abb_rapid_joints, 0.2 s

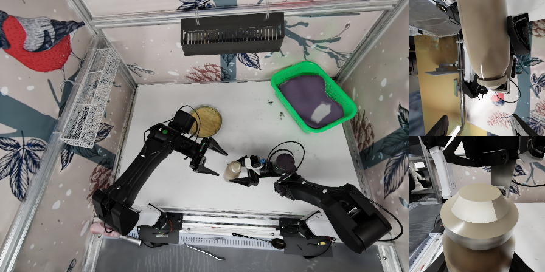R joints 34 87 22 66 -63 5, 178 -7 188, -11 99 1, 99 11 -8, 58. L joints -26 87 80 -71 74 -102, 184 36 290, -37 -89 -27, 92 -38 1, 72. Camera 5 10 925, 40 12 -91, 5 -99 -11
T_ROB_R: MoveAbsJ [33.6,87.0,22.0,66.3,-62.8,5.0], vmax, fine, tool0;
T_ROB_R: g_MoveTo 57.8;
T_ROB_L: MoveAbsJ [-26.3,87.1,79.8,-70.6,73.6,-101.6], vmax, fine, tool0;
T_ROB_L: g_MoveTo 72.3;

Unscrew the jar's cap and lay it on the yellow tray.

T_ROB_R: MoveAbsJ [35.5,89.6,25.3,73.7,-64.1,1.6], vmax, fine, tool0;
T_ROB_R: g_MoveTo 41.9;
T_ROB_L: g_MoveTo 71.6;
